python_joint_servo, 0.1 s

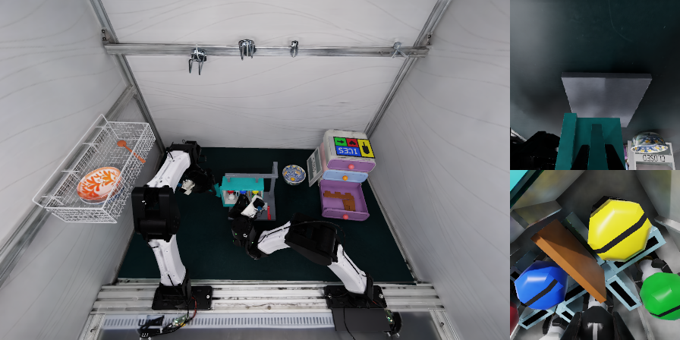R joints 67 132 71 59 67 42, 341 101 127, 100 0 -2, -1 -78 -63, 24. L joints -3 111 97 -76 25 -91, 364 225 144, -2 -42 -91, 100 -1 -2, 10. Camera -125 64 865, 64 -2 -76, -1 -100 1
right.servo_j([1.171, 2.311, 1.238, 1.028, 1.166, 0.726])
right.gripper.move(0.024)
left.servo_j([-0.044, 1.935, 1.699, -1.335, 0.429, -1.592])
left.gripper.move(0.010)

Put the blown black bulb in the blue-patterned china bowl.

right.servo_j([1.172, 2.309, 1.239, 1.026, 1.176, 0.021])
right.gripper.move(0.014)
left.servo_j([-0.040, 1.934, 1.697, -1.337, 0.433, -1.599])
left.gripper.move(0.000)
